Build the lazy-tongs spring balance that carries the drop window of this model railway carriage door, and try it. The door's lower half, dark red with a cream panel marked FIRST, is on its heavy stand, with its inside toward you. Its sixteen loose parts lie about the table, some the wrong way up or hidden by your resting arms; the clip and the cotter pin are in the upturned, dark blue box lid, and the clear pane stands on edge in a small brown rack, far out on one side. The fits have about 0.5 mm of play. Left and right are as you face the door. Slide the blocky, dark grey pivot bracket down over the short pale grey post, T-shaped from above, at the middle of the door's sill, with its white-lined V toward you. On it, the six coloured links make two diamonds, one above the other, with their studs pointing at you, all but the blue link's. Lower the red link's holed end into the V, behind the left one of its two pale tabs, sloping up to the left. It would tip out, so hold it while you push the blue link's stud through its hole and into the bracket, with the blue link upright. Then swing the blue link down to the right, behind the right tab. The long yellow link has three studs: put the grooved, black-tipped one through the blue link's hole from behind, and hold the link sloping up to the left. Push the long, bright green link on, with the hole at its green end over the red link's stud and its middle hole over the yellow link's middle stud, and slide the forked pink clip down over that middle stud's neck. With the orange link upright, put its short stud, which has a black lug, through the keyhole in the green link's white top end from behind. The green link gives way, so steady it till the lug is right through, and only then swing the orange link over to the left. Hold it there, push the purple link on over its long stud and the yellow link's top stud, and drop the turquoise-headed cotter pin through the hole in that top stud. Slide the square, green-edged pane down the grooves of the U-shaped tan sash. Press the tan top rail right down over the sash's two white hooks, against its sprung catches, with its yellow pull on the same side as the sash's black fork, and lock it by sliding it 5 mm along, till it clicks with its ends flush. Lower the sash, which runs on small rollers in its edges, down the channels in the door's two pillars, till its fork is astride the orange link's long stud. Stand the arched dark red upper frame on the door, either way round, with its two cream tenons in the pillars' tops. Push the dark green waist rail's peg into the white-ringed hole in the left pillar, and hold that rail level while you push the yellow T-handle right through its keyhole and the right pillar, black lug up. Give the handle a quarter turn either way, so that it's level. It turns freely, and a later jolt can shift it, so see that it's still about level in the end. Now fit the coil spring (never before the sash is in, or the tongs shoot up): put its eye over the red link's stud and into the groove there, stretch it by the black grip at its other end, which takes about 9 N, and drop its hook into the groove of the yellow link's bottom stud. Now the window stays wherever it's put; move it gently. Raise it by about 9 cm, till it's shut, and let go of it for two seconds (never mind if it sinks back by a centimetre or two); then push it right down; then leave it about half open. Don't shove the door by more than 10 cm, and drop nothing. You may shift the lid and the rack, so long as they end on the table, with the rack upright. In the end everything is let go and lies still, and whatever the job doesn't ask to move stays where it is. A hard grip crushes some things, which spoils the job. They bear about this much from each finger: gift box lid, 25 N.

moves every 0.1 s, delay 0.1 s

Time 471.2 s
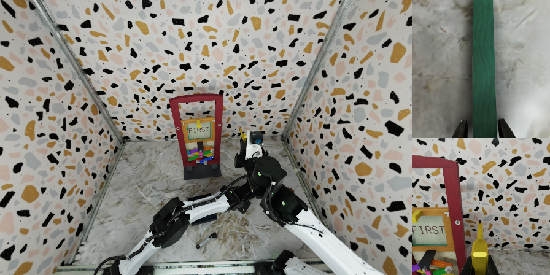C546 R532612353488500599599501512012 L543714335533588534572500431029

L502499501
hold
L502500501500500500479
L502500501500501500479
L501500501500500500490
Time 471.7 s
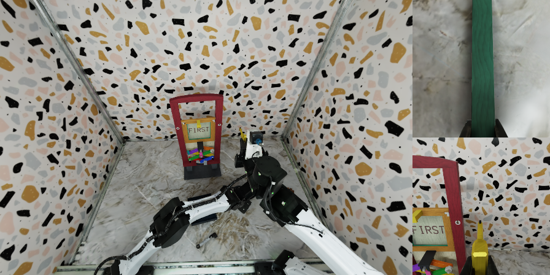C546 R532612353488500599599501512012 L544713335533588534572500431018

L500500501500500500491
L500500500500500500491
L500500500500500500491
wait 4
L500495499
L499491499
L498477500500502500490
L497464502502503500490
L491445508509508497490
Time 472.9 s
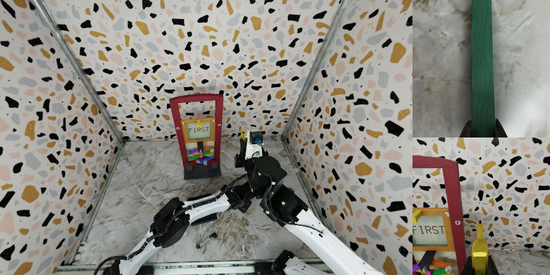C546 R532612353488500599599501512012 L544712335532589533571501430018

L485430513515513494490
L469417521524518493490
L462406531532522490490
L456406534537523491490
L456410534541523493490
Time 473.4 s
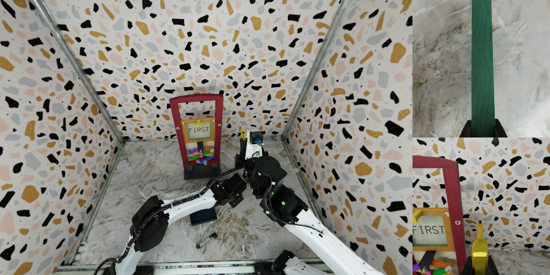C546 R532612353488500599599501512012 L531694339539582542557514419018

L458414531543522496490
L458416529545521499490
L457416528547519502490
L455414527549517504490
L454414525550514507490
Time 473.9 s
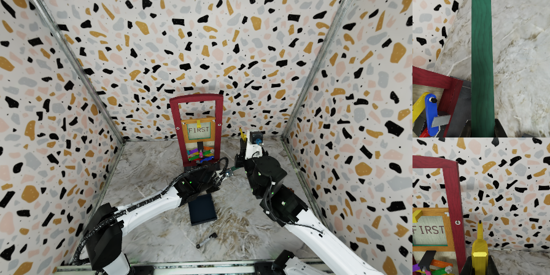C546 R532612353488500599599501512012 L510670350549559564537553423018

L453414523551512509490
R500499500 L453415521551510512490
R501499500 L452416519551507515490
R492506497501501501490 L454419516549505516490
R484514494502501502490 L455423513547502516490
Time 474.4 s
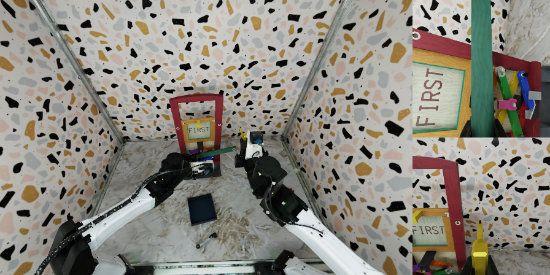C546 R532612353488500599599501512012 L488648362548528583516590460018

R473527494502501502490 L465436507538502512490
R467539496 L474447503530502509490
R468543500500502501490 L487461496521503504490
R472540502500502500490 L495470492514504500490
R485522501501503502490 L498475489510504497490
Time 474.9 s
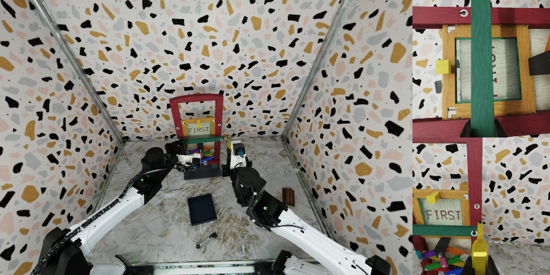C546 R519625351485502599599499515012 L476635368544508590499600492018

R496508500502503503490 L498478489508503496490
R502499499503503503490 L498478490508503496490
R503499498503502503490 L497479490507503496490
R502502498 L498480491506502496490
R501504498 L498486495504501497490
